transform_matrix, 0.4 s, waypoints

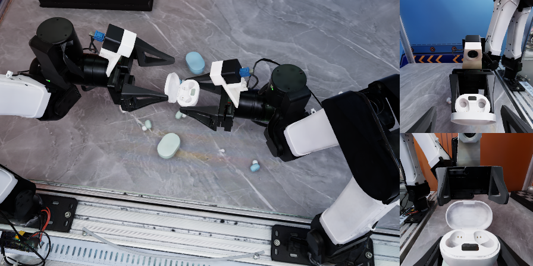R 233 -10 147, 3 100 -1, 100 -3 1, 59. L 239 39 190, 2 -100 -2, -100 -2 -1, 76. Camera -99 -70 701, 42 5 -91, 13 -99 0
right matrix: -0.011 0.999 0.032 0.233 0.012 -0.032 0.999 -0.010 1.000 0.012 -0.012 0.147; gripper: 0.059
left matrix: -0.007 -1.000 0.019 0.239 -0.015 -0.019 -1.000 0.039 1.000 -0.007 -0.015 0.190; gripper: 0.076

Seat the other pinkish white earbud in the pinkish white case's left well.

right matrix: -0.013 1.000 0.023 0.233 0.020 -0.023 1.000 -0.010 1.000 0.014 -0.019 0.148; gripper: 0.046
left matrix: 0.096 -0.983 0.156 0.243 -0.099 -0.166 -0.981 0.090 0.990 0.079 -0.114 0.180; gripper: 0.077
